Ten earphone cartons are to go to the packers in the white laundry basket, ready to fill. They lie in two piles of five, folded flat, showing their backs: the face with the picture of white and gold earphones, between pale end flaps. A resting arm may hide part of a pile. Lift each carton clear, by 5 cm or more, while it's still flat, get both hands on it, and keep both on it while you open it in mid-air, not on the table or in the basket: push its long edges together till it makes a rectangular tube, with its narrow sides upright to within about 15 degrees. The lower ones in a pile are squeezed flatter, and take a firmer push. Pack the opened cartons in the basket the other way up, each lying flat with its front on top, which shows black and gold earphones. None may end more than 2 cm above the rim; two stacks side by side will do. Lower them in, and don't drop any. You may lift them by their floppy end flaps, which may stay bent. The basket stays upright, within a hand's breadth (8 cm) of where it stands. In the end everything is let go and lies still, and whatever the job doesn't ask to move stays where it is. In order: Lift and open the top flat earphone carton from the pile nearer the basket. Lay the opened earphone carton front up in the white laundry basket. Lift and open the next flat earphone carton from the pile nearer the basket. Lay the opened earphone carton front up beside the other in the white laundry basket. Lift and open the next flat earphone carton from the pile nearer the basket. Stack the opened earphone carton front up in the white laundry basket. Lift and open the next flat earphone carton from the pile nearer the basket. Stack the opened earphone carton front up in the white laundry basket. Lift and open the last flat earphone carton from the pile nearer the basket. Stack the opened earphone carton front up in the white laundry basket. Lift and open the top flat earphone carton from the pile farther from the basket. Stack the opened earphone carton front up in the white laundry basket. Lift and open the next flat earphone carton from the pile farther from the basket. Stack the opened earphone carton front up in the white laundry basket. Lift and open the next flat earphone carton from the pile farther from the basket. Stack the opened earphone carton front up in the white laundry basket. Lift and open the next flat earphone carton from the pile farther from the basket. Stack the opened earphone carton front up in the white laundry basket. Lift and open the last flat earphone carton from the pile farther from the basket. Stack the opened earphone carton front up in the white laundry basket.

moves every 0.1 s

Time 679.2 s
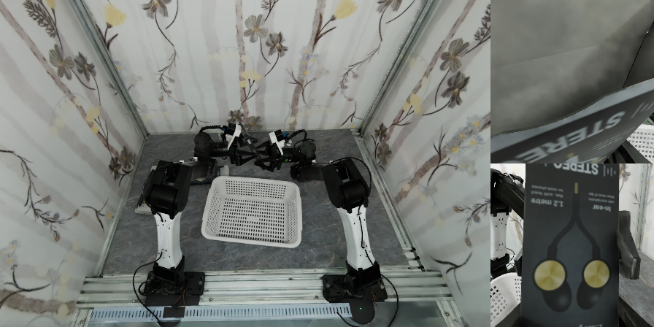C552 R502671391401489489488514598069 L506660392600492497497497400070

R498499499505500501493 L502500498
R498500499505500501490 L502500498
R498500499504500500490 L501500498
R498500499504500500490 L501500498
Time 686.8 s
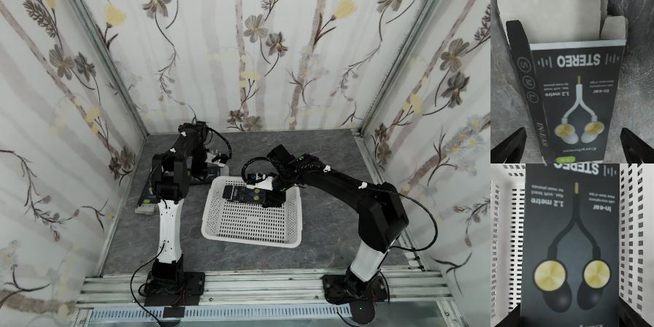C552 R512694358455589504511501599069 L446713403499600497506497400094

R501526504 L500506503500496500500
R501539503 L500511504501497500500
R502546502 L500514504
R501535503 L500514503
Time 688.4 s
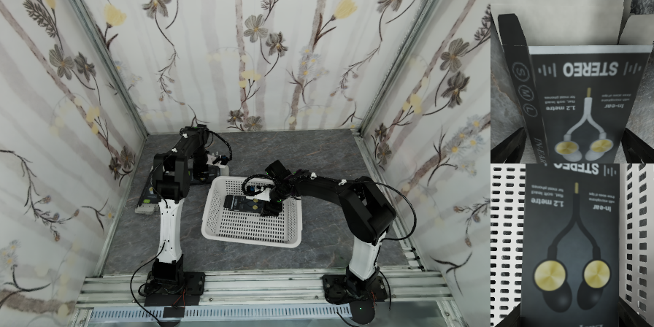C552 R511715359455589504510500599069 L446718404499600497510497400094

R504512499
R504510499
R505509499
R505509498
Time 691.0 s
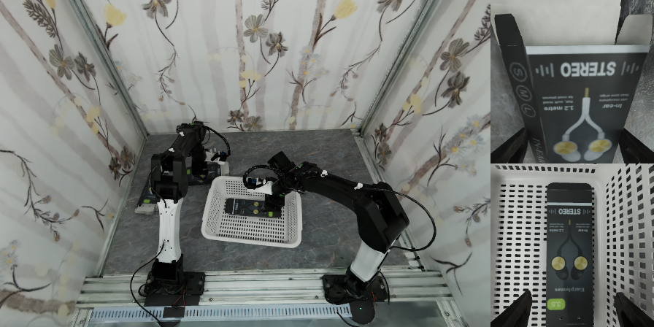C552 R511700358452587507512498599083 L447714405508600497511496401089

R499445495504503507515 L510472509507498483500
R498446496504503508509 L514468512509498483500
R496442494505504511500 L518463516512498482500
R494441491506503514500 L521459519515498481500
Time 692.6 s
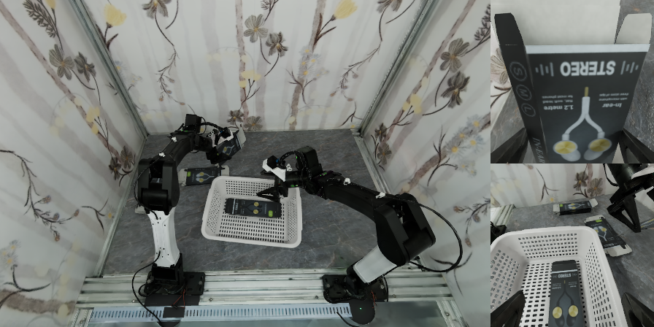C552 R507678366408538512517509598094 L477687416575558532524521405089

R496479521504492521500 L534448503516506478500
R498477524504492521500 L535446500515507476500
R499481520504493517500 L529454497513506481500
R501480525504494516500 L531451492512507480500
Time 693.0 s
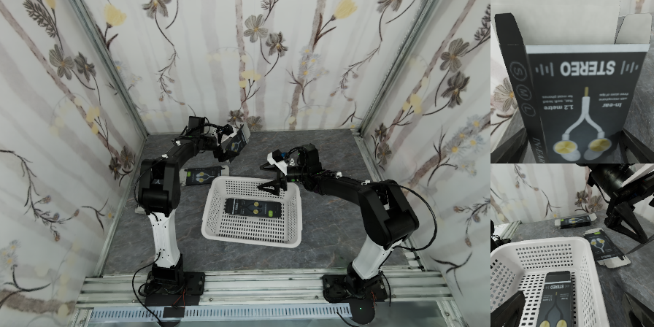C552 R508679372403524508511514598094 L486681417585542532525523406089

R500472525506494517500 L531446489512508478500
R500470530507493517500 L531446484510510476500
R503475531506494516500 L530445481509511476500
R503475526506494514500 L525448479506511478500
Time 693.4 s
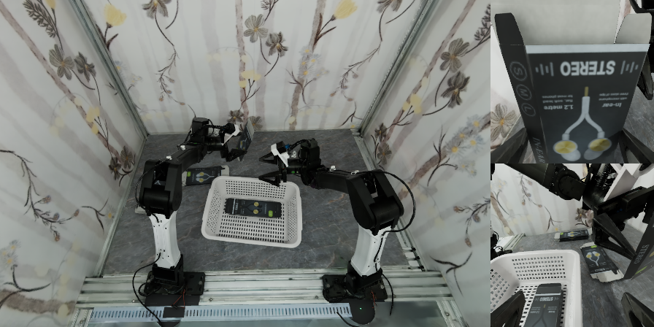C552 R508677382401511504505515599094 L494675413593524526522518404089

R503475522506495513500 L521450476505511480500
R503475519506495511500 L517453475503511482500
R504477519506496510500 L514456474502510483500
R504479518506497509500 L511460474501510485500
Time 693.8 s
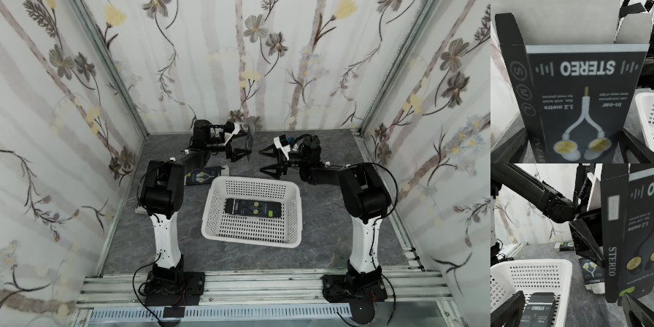C552 R509674389400501499500514599094 L499669408598510517516510402089

R504481517506498508500 L508463474501509487500
R504483514505498507500 L506466476501508489500
R504484513505498507500 L504470477500508490500
R504486512505499506500 L503474479500507491500
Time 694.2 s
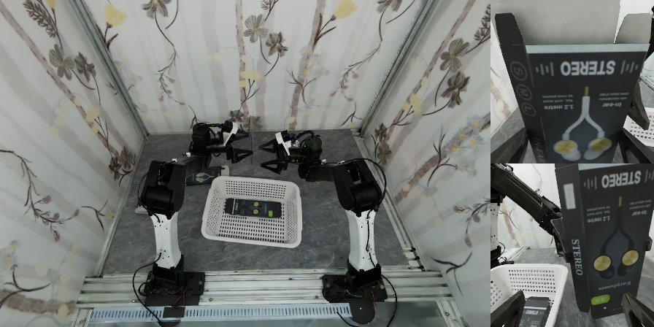C552 R509673393400495496496512599094 L500665403600501510510502400089

R504488511505500505500 L503477480500506492500
R504489509505500505500 L502482483500505493500
R504490508506501504500 L502486485500504494500
R503493507506501504500 L502489488501503495500
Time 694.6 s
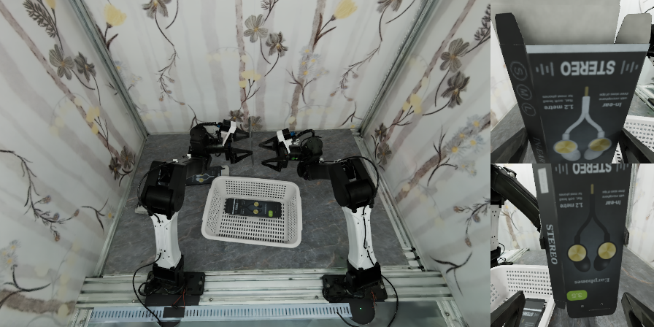C552 R510672395400492495494510599094 L501661399600497504504499400089

R503496505506502504500 L502493490500502496500
R502497504506502503500 L502495492500502496500
R502499502505502503500 L502496492500501497500
R502496502505503502500 L501497494501501497500
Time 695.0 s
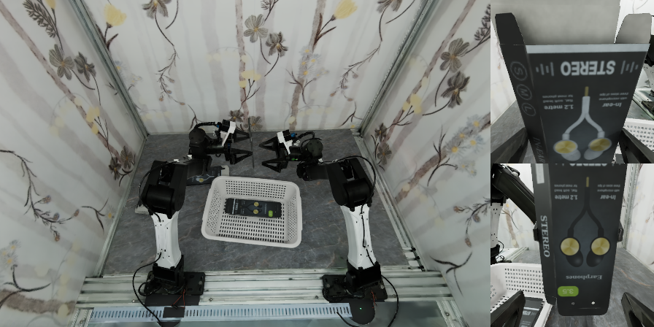C552 R510673395401491494494506600094 L501660397600494501501496400089

R502496503504503502500 L501497495
R502497503502502502500 L502496496502499498500
R502497503502502502500 L502497498502499498500
R502497503502503502500 L502497498502499498500
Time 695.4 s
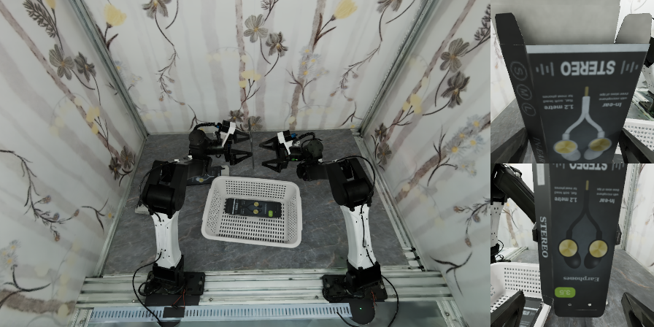C552 R510673395401491494494505600094 L501660396600494500500496400089

R502497504501503502500 L501496499503499498500
R502497504 L500497500502498498500
R502498504 L500498501
R501498504 L500499502
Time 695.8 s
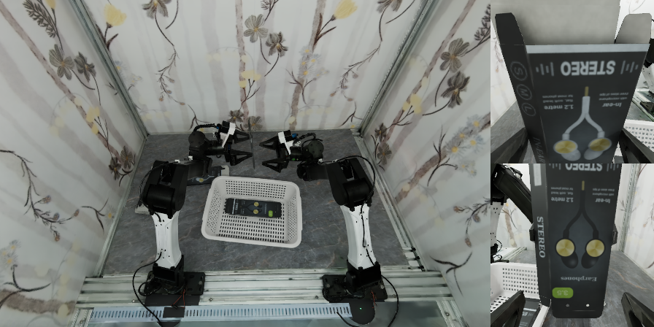C552 R510672395401490495495503600094 L501659395600492501501498400089

R501500503 L500499502
hold
hold
hold
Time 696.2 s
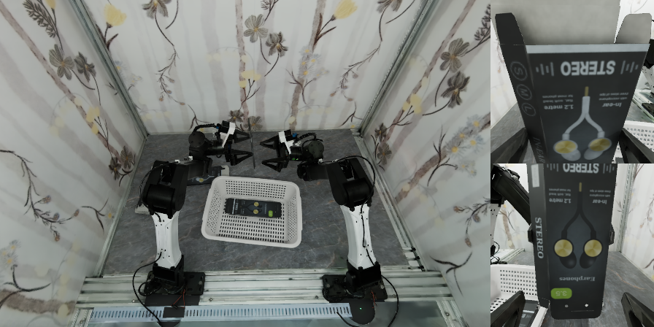C552 R510672396401489496496503600094 L501659396600492502502498400089

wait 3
R496501497499498499500 L503500498
R494501495498497499500 L504500497500502501500
R492501494497497499500 L506500496
R490501493495496499500 L506500495
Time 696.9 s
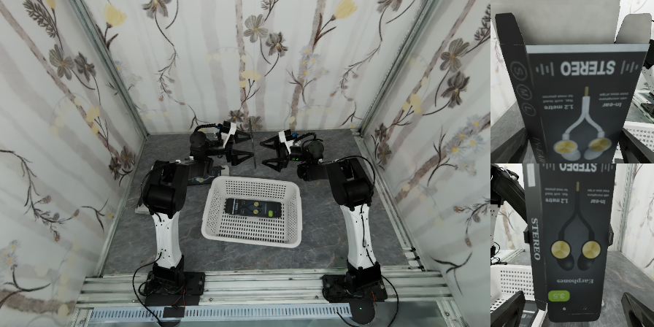C552 R510672396401489497496504600094 L502659395600492501501497400089

R489501492495496499500 L506499495500502500500
R488500491495496499500 L505498495
R488500491496496499500 L504498496
R490501492497496499500 L502498497
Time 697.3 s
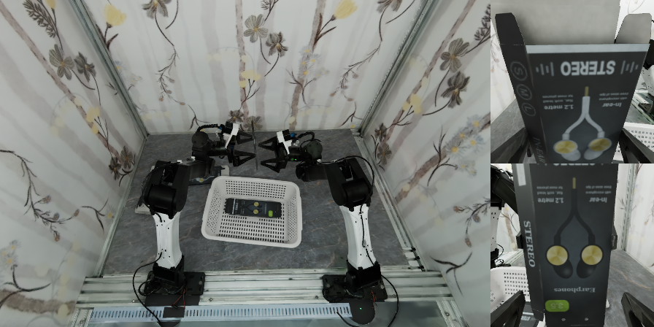C552 R509672395401489495494508600094 L504659394600492499499496400089

R492500494498497499500 L501498498
R494500495498497499500 L500498498
R494500495 L500498498
R494500495 L500498498
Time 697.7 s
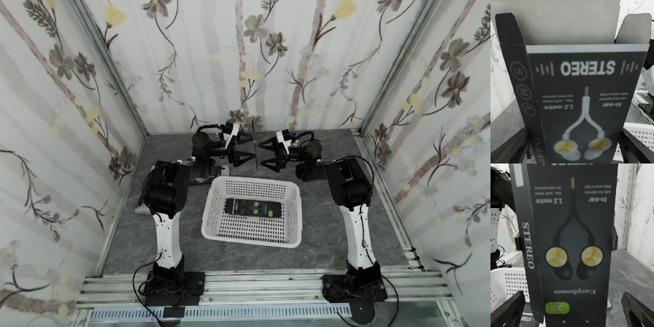C552 R508672395401489495494509599094 L504660394600492499499496400089

R494500495 L500498499
R494500495 L500497499
R496500496 L500497499
R498499498 L500497499
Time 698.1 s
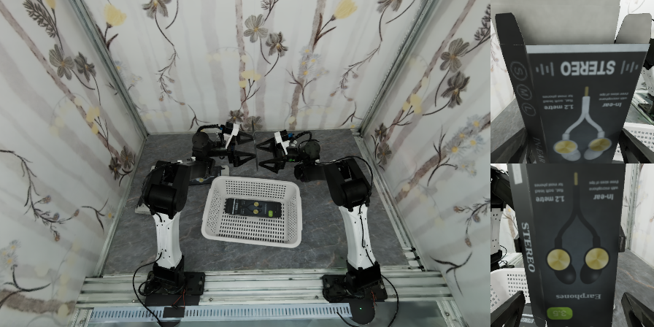C552 R507673394401489493492511599094 L504660394600492499499496400089

L500497499
L500497499
R501498500 L500497499
R501497500 L500498499
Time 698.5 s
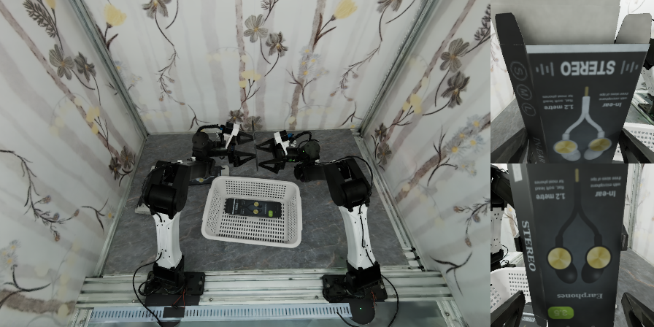C552 R507673394401490493491511599094 L504660394600492499499496400089

R500497500 L500498499
R500497500 L500498499
R500497501 L499498499
R500497501 L500498499
R500498500
hold
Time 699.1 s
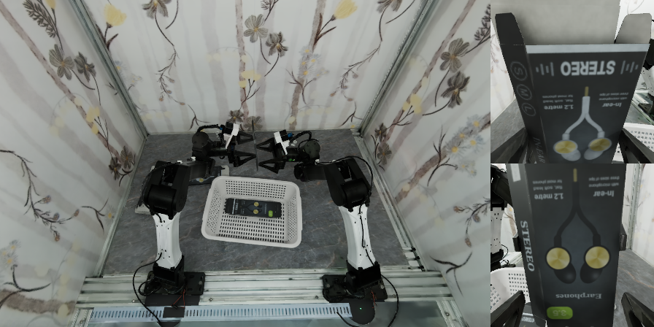C552 R507672394401490492491510599094 L504659393600492499499497400089

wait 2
R497500497
R495499496501499501500
R493500494
R492500493500498500500 L501500500500501500500
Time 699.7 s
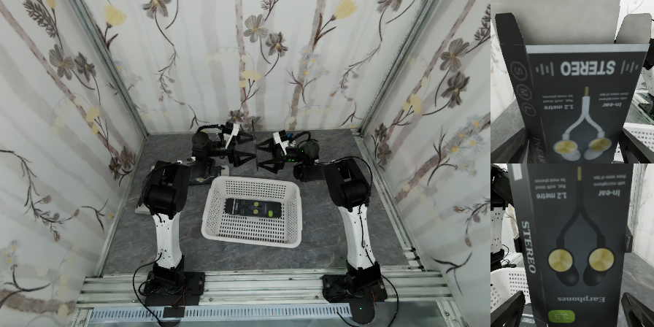C552 R506672393401490491490510599094 L504659393600492499499497400089

R492500493 L502500499
R493500494500499500500 L503500498500502500500
R494500495 L505500497
R496500496498499500500 L504501498
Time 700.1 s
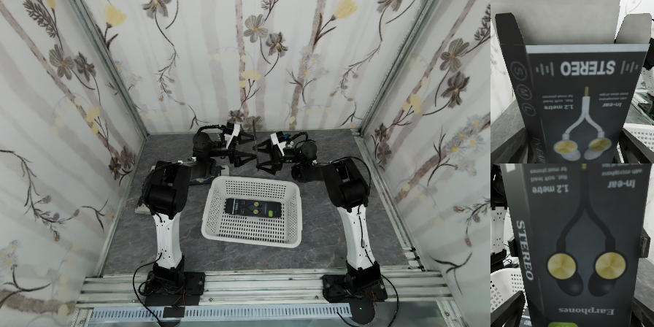C552 R504672391401490489488510599094 L505659393600492498498498400089

R498499497497499500500 L502501499
R499499498497500500500
hold
R499499498
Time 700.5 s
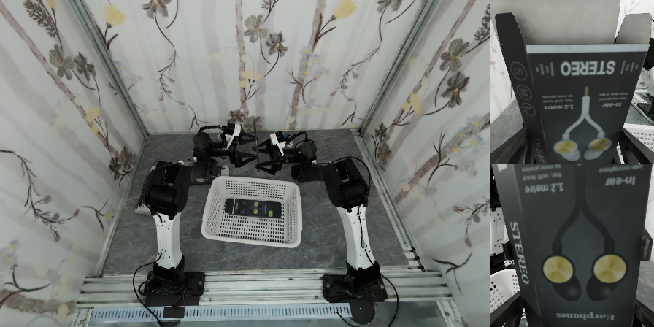C552 R503672391401490489488512599094 L506659392600492498498498400089

R499499498
R499499498
hold
hold
hold
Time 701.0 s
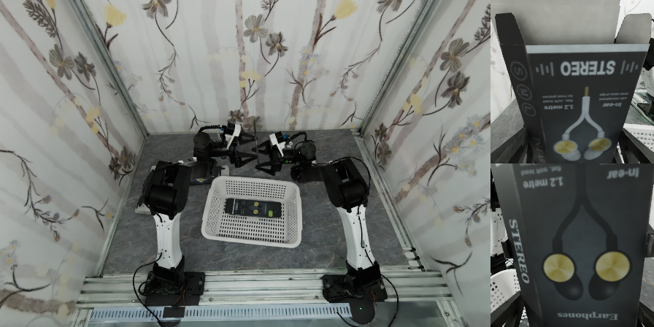C552 R503673391401490489488513598094 L506659392600492498498498400089

R500497500
R500496501
R500496501
R500497501
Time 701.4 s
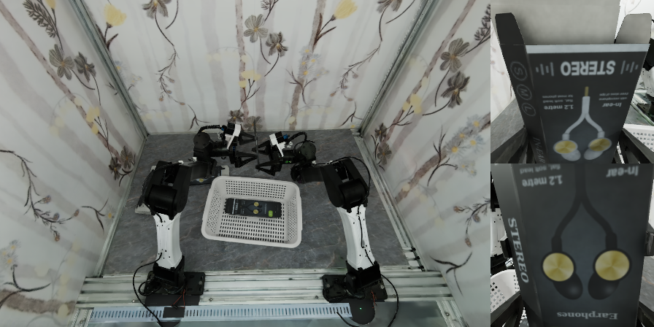C552 R503673391401490489488514598094 L506659392600492498498497400089

R500497500
R500497500500500501468
R500497500500500500468 L501500500
R499498499500499500475 L502500500500501500482
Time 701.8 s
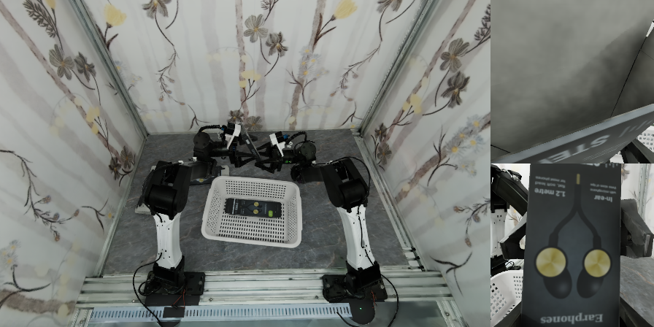C552 R503673391401490490488514598070 L506659392600492497497497400084

R498498498500499500492 L503501499500501501483
R498498498504499501492 L502501500500501501491
R499499500506500501492 L502503498
R499499500506500501490 L502503498
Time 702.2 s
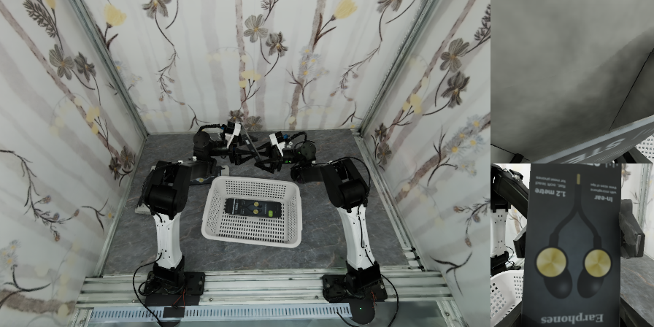C552 R503672390401489489488513598070 L506658392600492497497498400072

R499500500506500501490 L502503499
R499500500505500501490 L502503499
R499500500505500500490 L502503499
R499500500504500500490 L502502500
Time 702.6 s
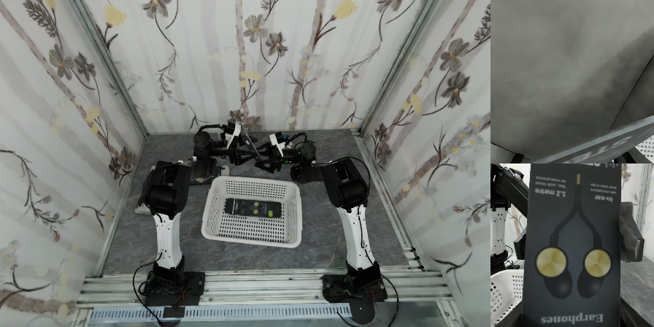C552 R503673390401489489488511599070 L506659392600492496496497400071

R499500500504500500490 L502501500
hold
hold
hold
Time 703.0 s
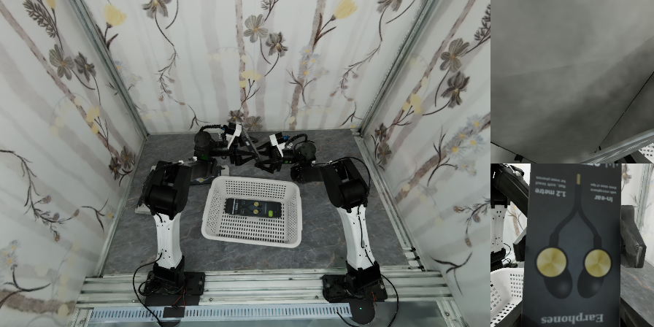C552 R503673391401489489489508599070 L506659392600493496496497400071

hold
hold
hold
hold
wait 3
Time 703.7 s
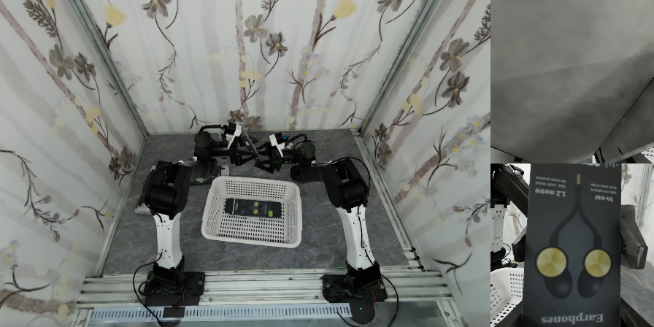C552 R502673391401490489488508599070 L506659392600493496496497400071

hold
L499499500500500499523
L498499500500500499523
L488500500500500499513
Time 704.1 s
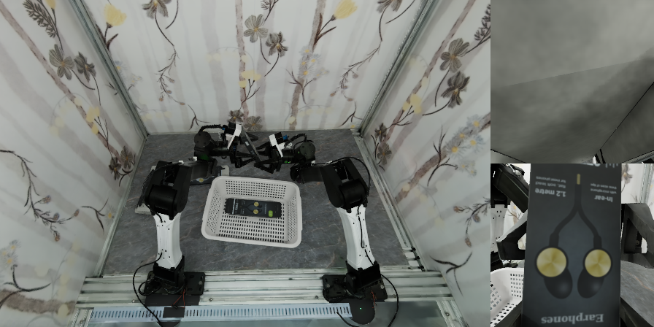C552 R502673390401490489488508599070 L506659392600492496496498400093

L478503501
L473505501499498501500
L470510502498497502500
R500497497 L475514502496494504500
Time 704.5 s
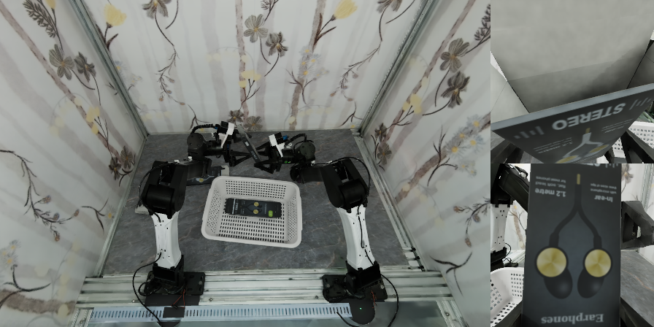C552 R502673390401490489488508599070 L499659394600491501501498400094

R499495493499501499490 L480510500497492505500
R498494486498502498490 L478508503499488507500
R496496481497502497490 L474507509500485508500
R494500477496504496490 L468515516498482509500
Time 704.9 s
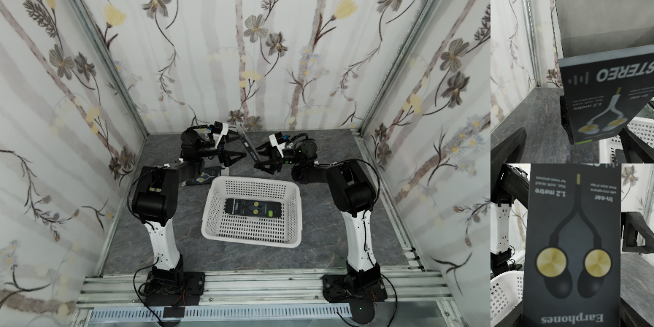C552 R502667385401491488487507599070 L493657395599496512512499401094

R494504477496506495490 L465524519496482511500
R495508476495507494490 L464530518494482513500
R496510476496508493490 L463532516494483514500
R497516476496508491490 L463531514494485516500
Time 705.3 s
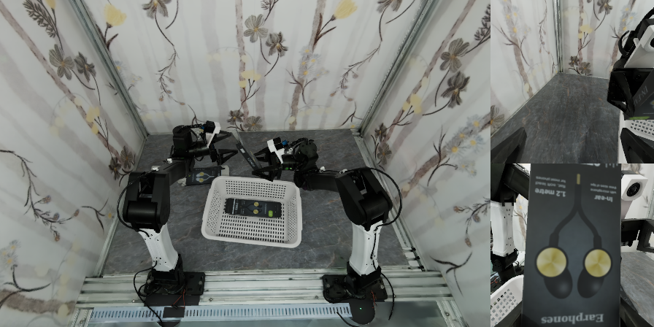C552 R500664374401495491490508599070 L482663402595508531532499405094

R498520476496509489490 L463531513494487517500
R500525476496509488490 L463529512494489518500
R501528476496509486490 L463528510495491519500
R503532477497508485490 L464530507494493521500
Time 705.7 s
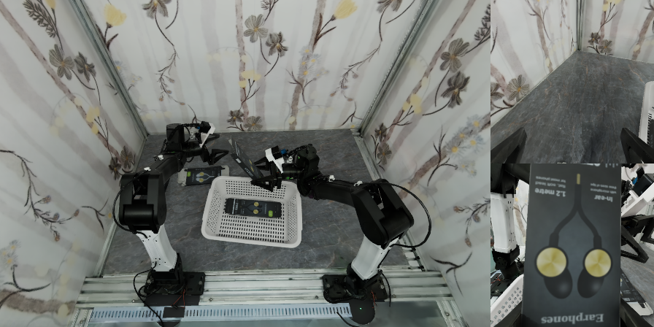C552 R499665364400504496497509600070 L471670408586526543545501411094

R504534477497508484490 L464533504493495522500
R506537477497507482490 L466539502491497524500
R507539477497506481490 L466547500488499525500
R508540478497506480490 L469554496485501525500
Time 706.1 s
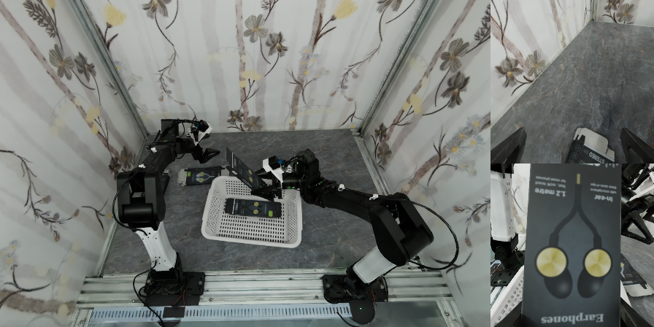C552 R500668358401515502503508600070 L463675412576544548549510413094

R509541478497505479490 L471555492484502525500
R510542479496505478490 L474552489484504525500
R511541481497504477490 L477548487484505525500
R513541482497503477490 L480546486484507524500
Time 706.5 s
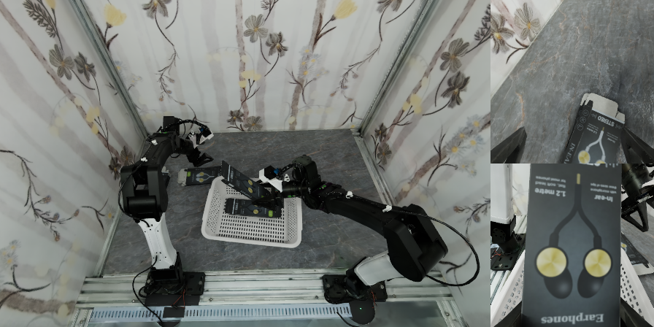C552 R502674350406534506509506599070 L454688413559570540545513411094

R513540483497503477490 L482545484484508524500
R512535485497502478490 L486544482483509523500
R512530487498502478490 L490543480483509522500
R511525489499501479490 L492540480484509521500
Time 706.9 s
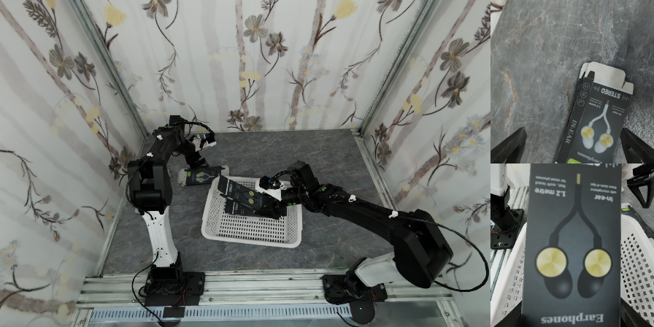C552 R504682345415552507512506599070 L449698411542586528536513407094

R511522490499501480490 L492537480484509520500
R511521491499500481490 L493533481485509519500
R511521491499500481490 L493531482486508517500
R511520492499500481490 L494529482487508516500
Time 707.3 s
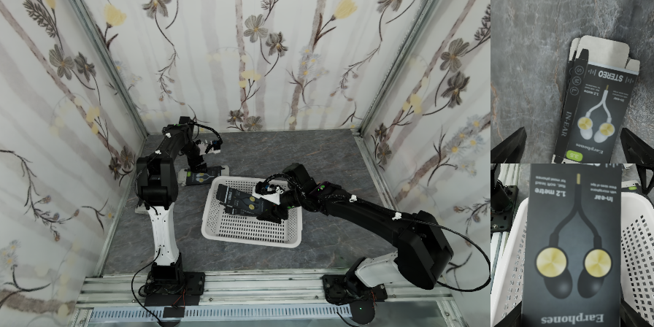C552 R506685342425566507513504599070 L448705409525595517526511404094

R510520492498500482490 L495527482487507514500
R510520493498500482490 L496525483488507513500
R510521494498500482490 L497524484489507512500
R509522495497500483490 L497522485490507512500
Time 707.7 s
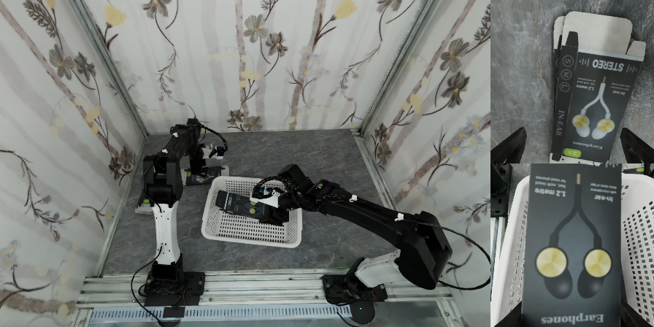C552 R508686340433574508513501599070 L447709408513599511519509402094

R509523495497500484490 L498521486490506511500
R508521497496500487490 L498517487491504507500
R507520496497499488490 L498516487491504506500
R506518497497499488490 L498516487492504506500
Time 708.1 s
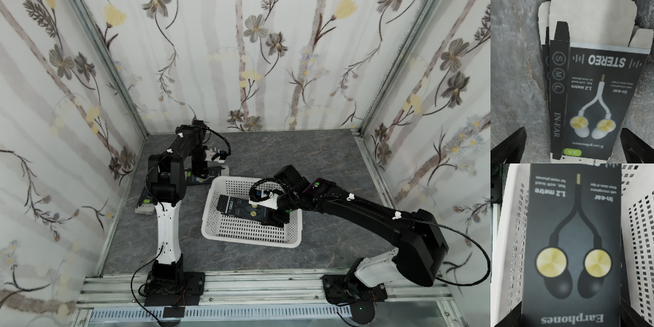C552 R510689339442581507513500599070 L446712407502600508513508401094

R505518496497499488490 L499515488492503505500
R505518496497499488490 L501514488492503502500
R506518496497499489490 L501512488492502500500
R506518496497499490490 L500511488493501499500
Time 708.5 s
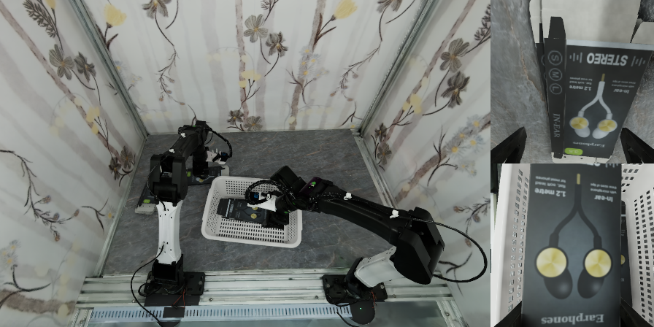C552 R511690337449585507513499599070 L446713407498600507510508401094

R504517497497499492490 L500511488493500499500
R503515498498499493490 L501511488493500499500
R501514499498499495490 L501511489493500498500
R501513499498499496490 L501509491495500498500
